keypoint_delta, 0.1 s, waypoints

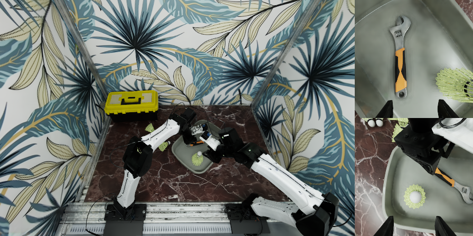R 161 693 335, -50 77 39, 62 0 79, 49. L 108 771 444, 46 88 6, 19 -3 -98, 49. Camera 897, 1 79 62, 100 -2 0

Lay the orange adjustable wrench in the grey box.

R500500500497500496503500503 L494483498504500501501497510
